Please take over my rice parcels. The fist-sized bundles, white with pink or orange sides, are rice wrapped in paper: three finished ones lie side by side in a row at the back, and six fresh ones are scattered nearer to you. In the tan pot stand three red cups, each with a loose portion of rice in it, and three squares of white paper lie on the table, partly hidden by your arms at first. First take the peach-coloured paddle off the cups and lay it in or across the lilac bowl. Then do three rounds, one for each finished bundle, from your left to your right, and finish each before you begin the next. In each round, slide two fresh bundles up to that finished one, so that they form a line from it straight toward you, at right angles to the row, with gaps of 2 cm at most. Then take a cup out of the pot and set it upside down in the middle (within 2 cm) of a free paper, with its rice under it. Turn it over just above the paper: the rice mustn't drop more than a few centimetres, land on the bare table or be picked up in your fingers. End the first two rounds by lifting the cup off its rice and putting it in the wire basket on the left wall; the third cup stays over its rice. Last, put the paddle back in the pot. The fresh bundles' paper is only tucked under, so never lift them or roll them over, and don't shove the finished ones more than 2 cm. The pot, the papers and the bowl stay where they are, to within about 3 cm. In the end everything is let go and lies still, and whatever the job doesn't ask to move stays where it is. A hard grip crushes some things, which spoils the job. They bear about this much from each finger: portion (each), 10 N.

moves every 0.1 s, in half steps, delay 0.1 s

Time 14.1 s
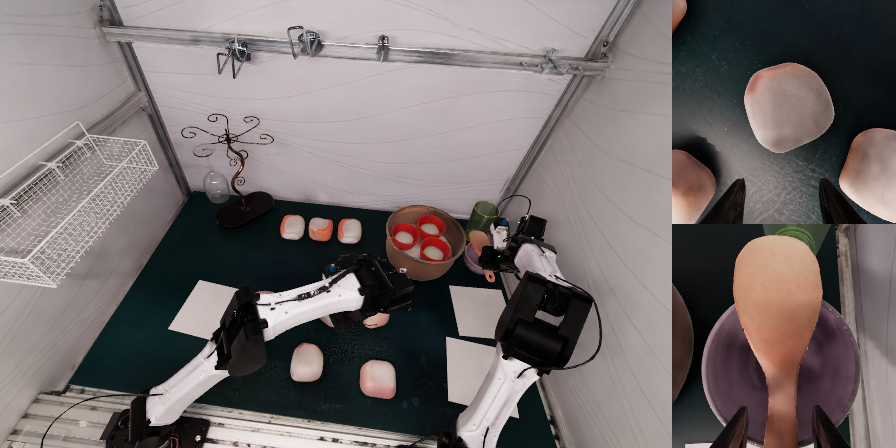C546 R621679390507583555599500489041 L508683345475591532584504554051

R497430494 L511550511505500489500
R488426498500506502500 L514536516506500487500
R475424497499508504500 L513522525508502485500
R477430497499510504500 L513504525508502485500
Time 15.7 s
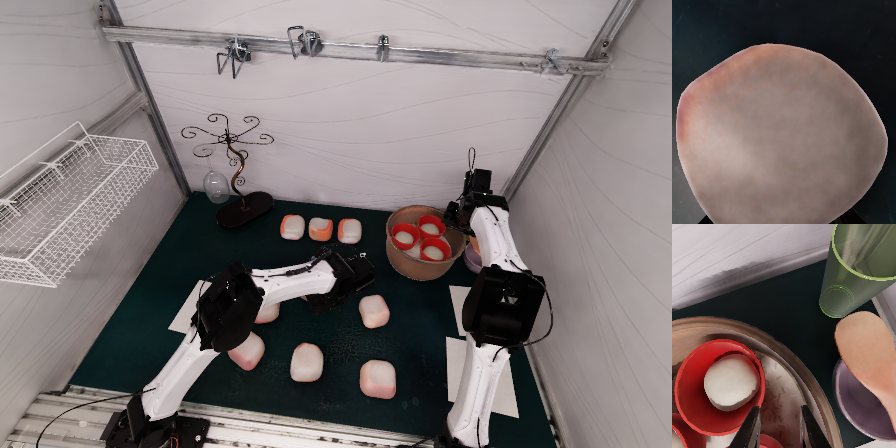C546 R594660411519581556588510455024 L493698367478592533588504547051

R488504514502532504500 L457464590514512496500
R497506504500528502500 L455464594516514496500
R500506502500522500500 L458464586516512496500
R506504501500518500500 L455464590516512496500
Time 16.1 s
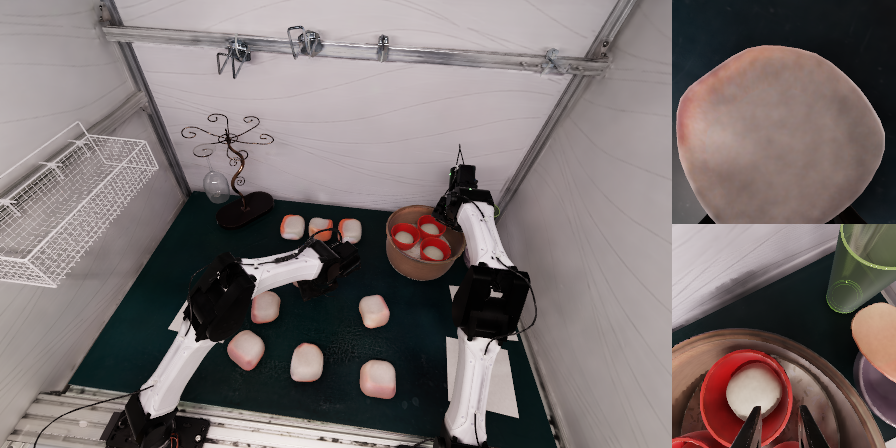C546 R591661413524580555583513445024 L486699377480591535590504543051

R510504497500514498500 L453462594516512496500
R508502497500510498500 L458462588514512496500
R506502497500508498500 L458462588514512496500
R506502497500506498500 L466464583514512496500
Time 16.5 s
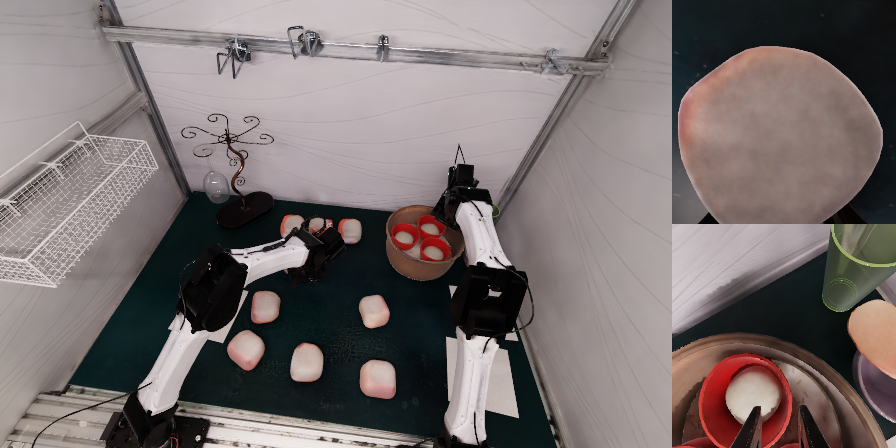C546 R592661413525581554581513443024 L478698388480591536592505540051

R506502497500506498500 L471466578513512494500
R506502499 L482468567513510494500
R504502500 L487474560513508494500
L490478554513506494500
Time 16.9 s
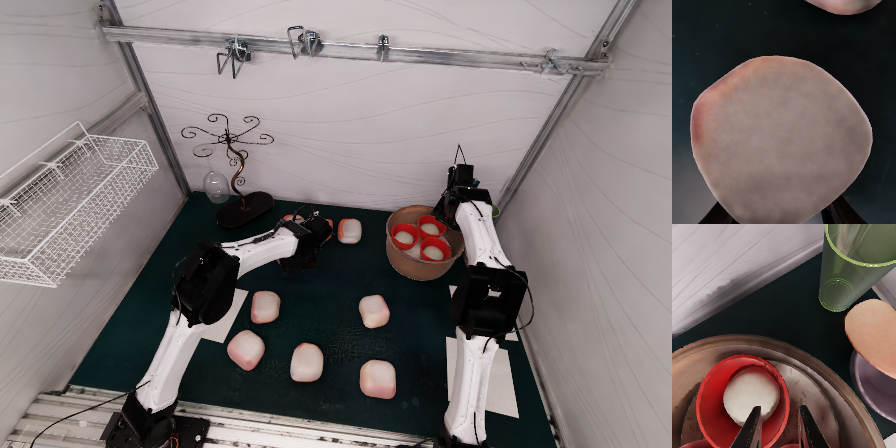C546 R592661413527580553580513441024 L473696395481590538593505536051

L490480552511506495500
L490484552511504495500
L490484550511504495500
L491488543511502495500
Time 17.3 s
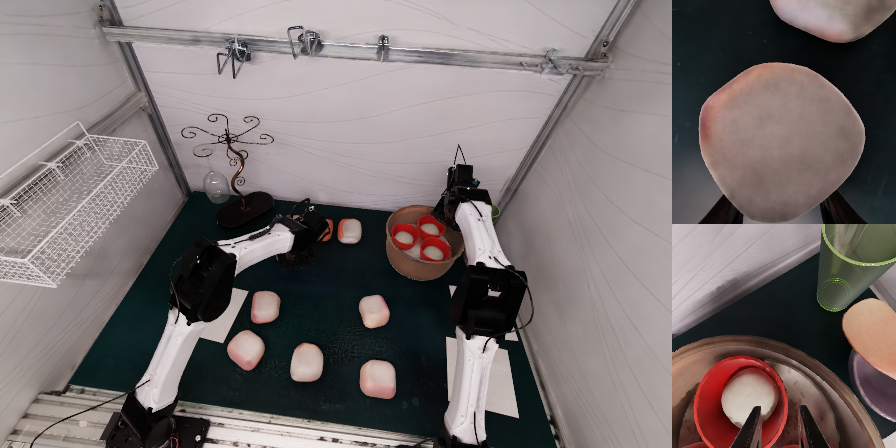C546 R592661413527580553579512441024 L471695398482590540594504534051

L493490541509502495500
L493490543509502495500
L491490543509502495500
L493492537509500495500
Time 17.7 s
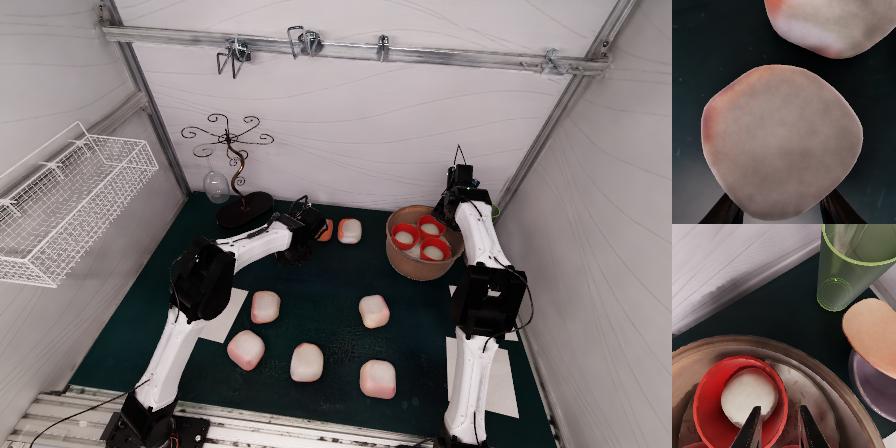C546 R592661413527580553580512441024 L470695400483590540594503533051

L496492531509500495500
L497492529509500495500
L497492529509500495500
L497494529509500495500
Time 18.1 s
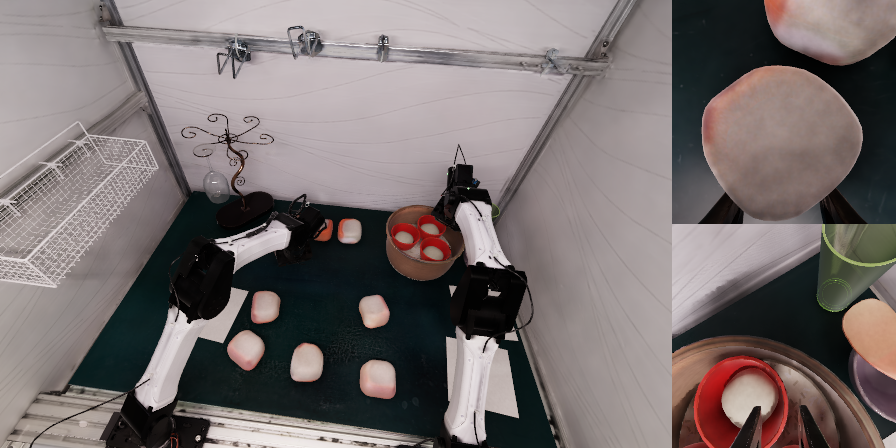C546 R592661413527580553580512441024 L470694401483590541594503533051

L499494524507500495500
L500496518506500497500
L503498510
L504498503
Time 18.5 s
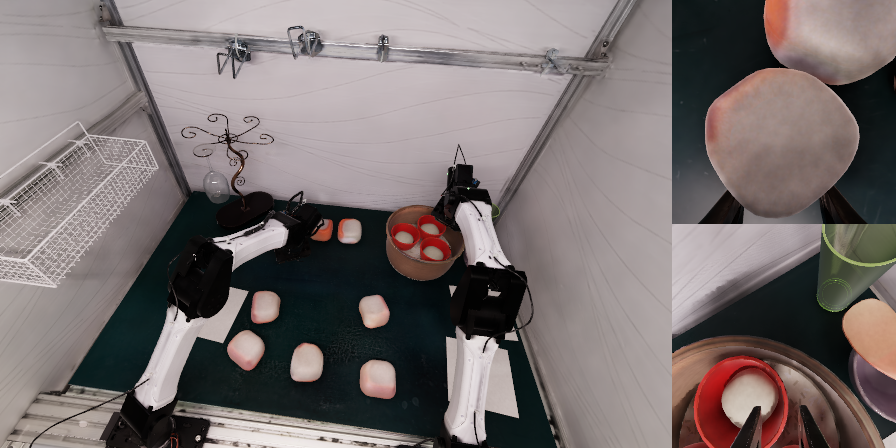C546 R592661413527580553580512441024 L469694404484589543594500533051

L504498501
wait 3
L505490491
L506482483
L510450469
L512418454
L511396440500502500500
L504374435502504498500
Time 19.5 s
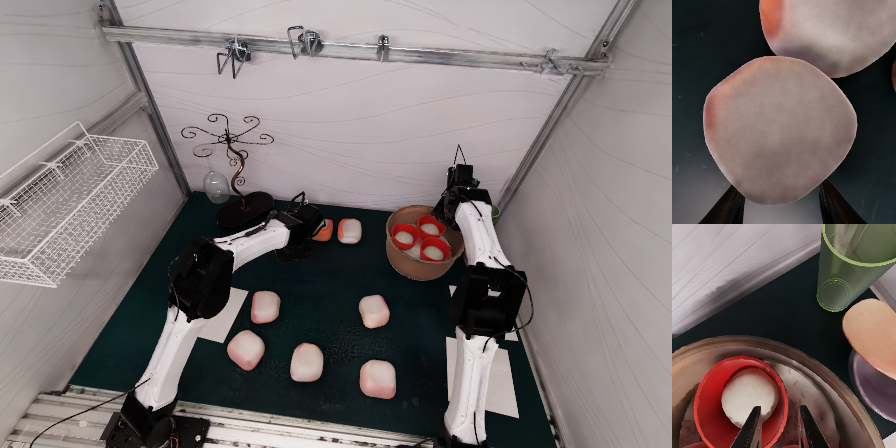C546 R592661413527580553580512441024 L472692401484589542595502532051

L486390423502510498500
L468424407500516500500
L467464413496516502500
L476482416496520500500
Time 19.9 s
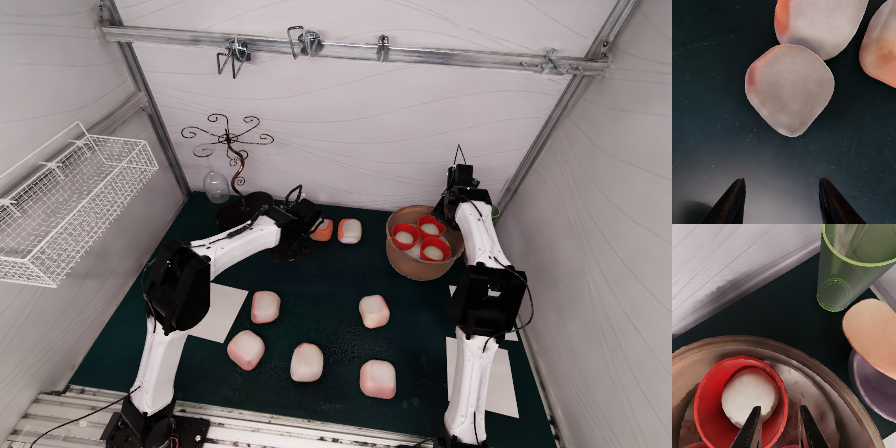C546 R592661413527580553580512441024 L468679390486589544596501527051

L486486419498526498500
L483486407496528497500
L482476405499530494500
L483474409501532494500
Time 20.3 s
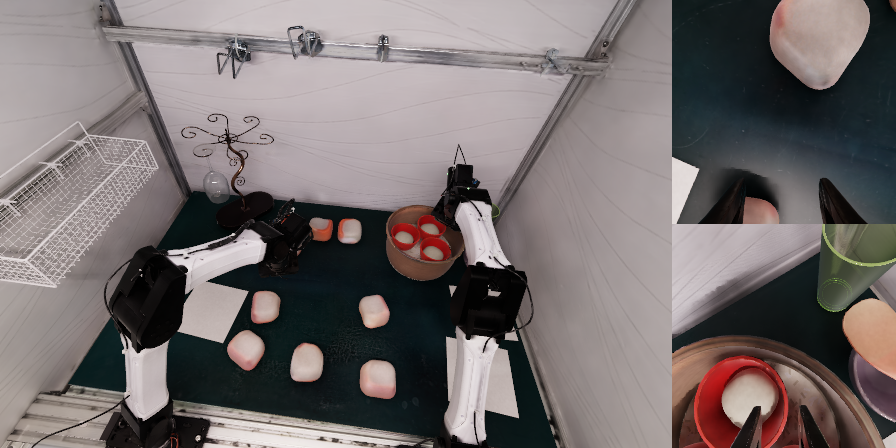C546 R592661413527580553580512441024 L464681378490590542599503516051

L480478406499532494500
L491484431500526496500
L489488429498526496500
L486492421498526496500
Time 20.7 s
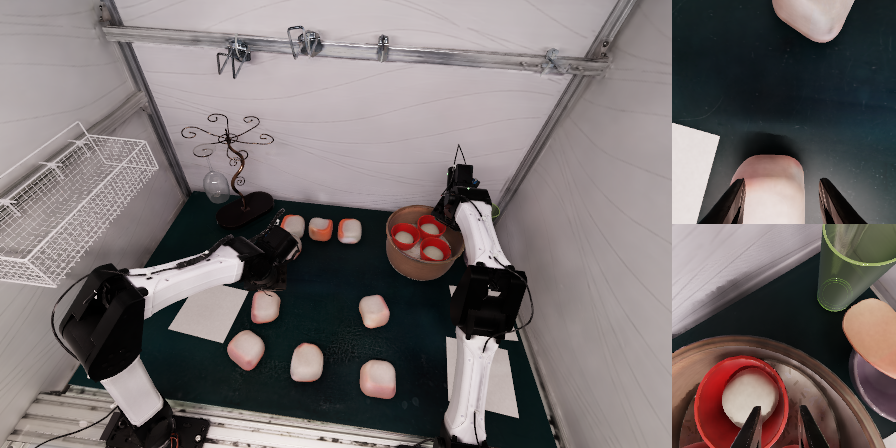C546 R592661413527580553580512441024 L461679368497590543600502504051

L479496408496528497500
L484490423498524496500
L488488437498520496500
L491496443498518496500
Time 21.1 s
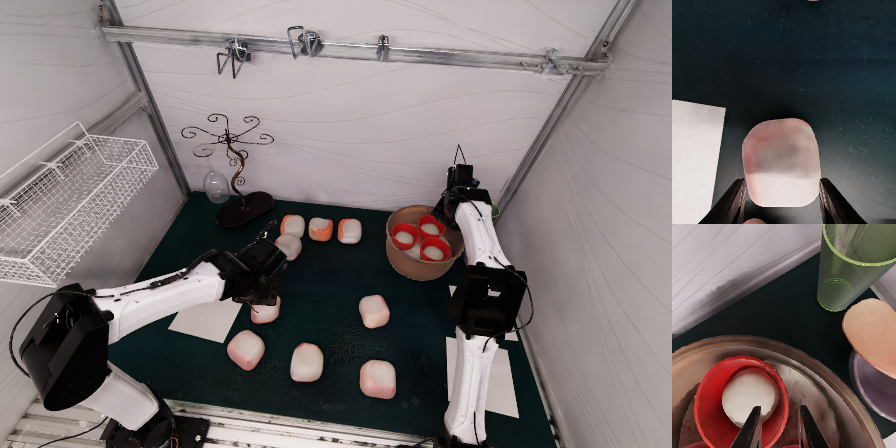C546 R592661413527580553580512441024 L457678357502590543600501493051

L487500443496516499500
L487500447496516499500
L490496455496514497500
L491500457496512499500
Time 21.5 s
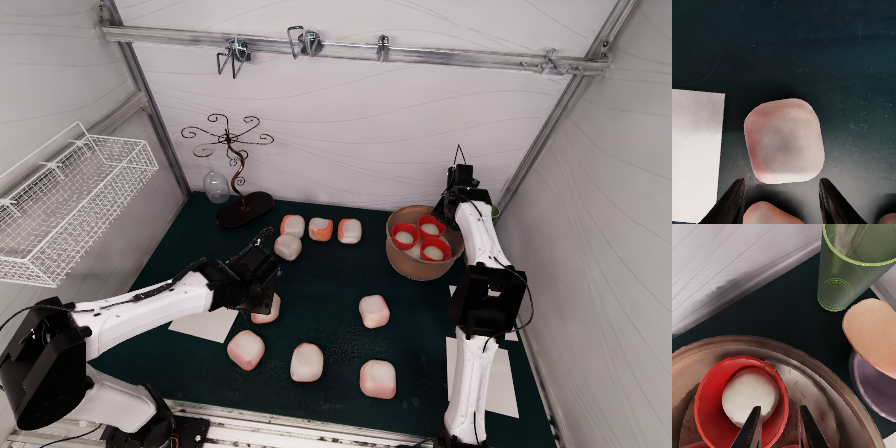C546 R592661413527580553580512441024 L456678352505591542599501487051

L493500463496508499500
L491502463496508499500
L491502461496508499500
L489502459496508499500
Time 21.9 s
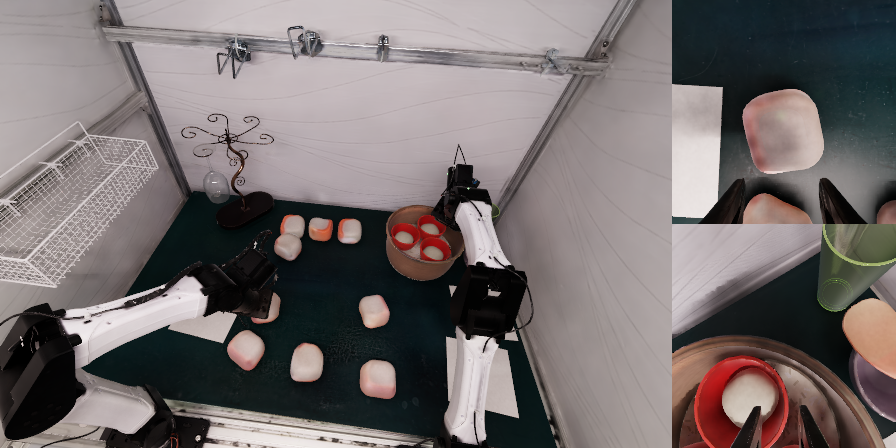C546 R592661413527580553580512441024 L455678350506591541599501484051

L491500461496508499500
L492500467496508499500
L492502471496506500500
L491504473494504501500
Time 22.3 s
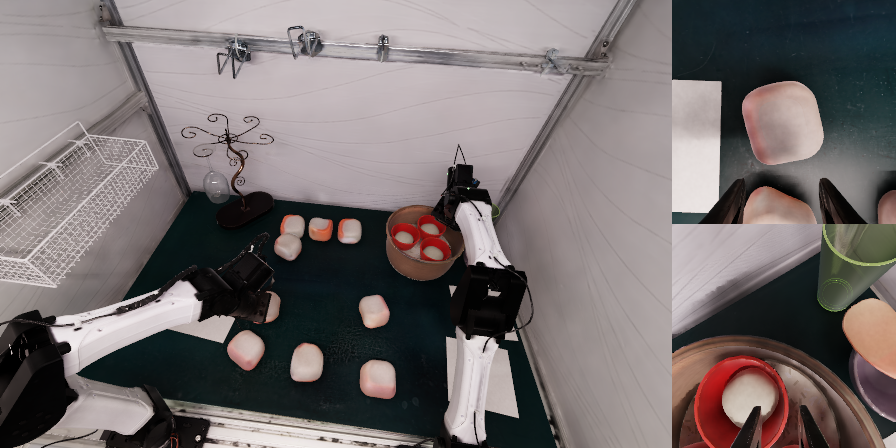C546 R592661413527580553580512441024 L455678348508591542598500482051

L493504475494504501500
L491504475494504501500
L491504475494504501500
L491502477
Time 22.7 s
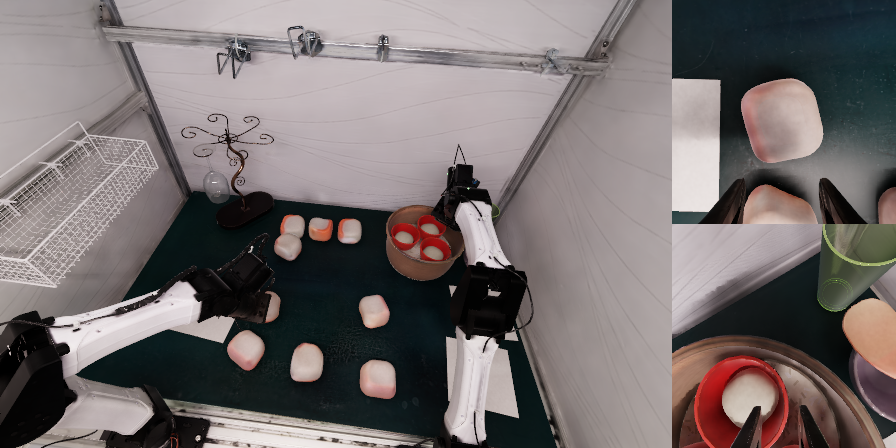C546 R592661413527580553580512441024 L455678347508591541598500481051

L496500484
L499502492
L500502496
hold
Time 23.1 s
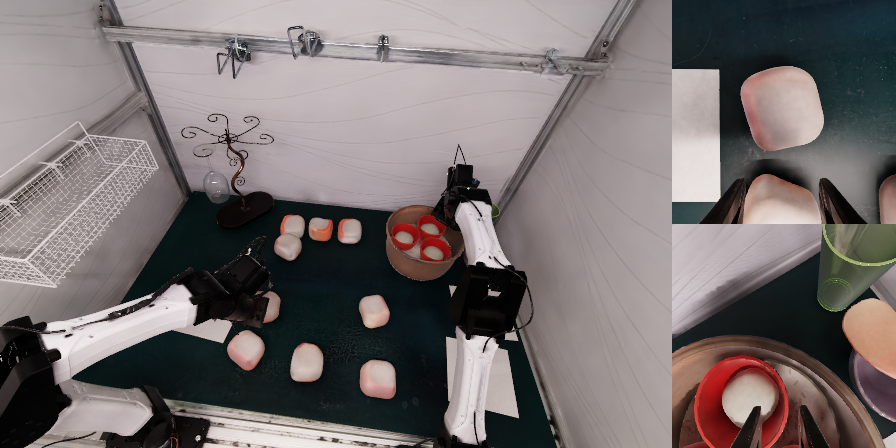C546 R592661413527580553580512441024 L454678345508592539598500480051

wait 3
L500500502496500500500
L500500500490500501500
L500498502476504505500
L502496504465506508500
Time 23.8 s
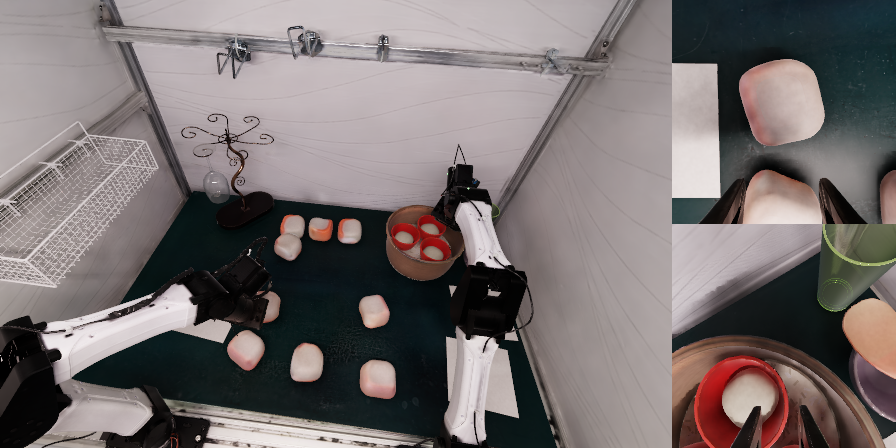C546 R592661413527580553580512441024 L454678344508593535598500478051

L501510506465504508500
L496530499467504508500
L493560491475504507500
L495576495484502504500
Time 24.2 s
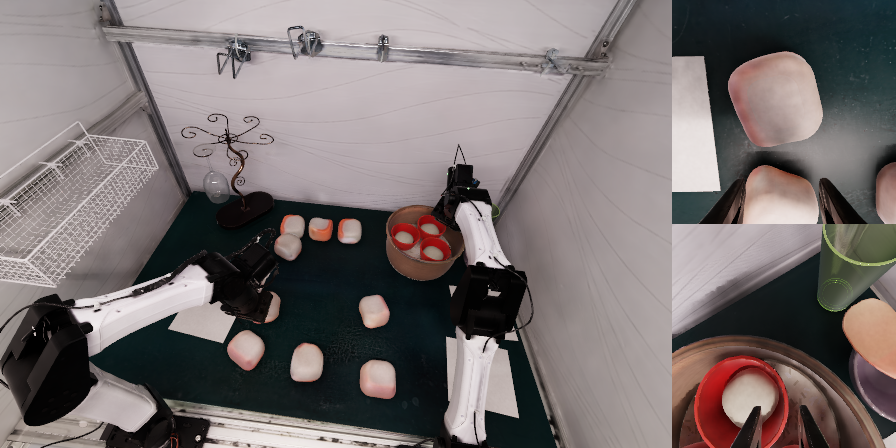C546 R592661413527580553580512441024 L455682344504598520597500476051

L498564500494502501500
L501556512
L510544529503498496500
L516532550507496495500
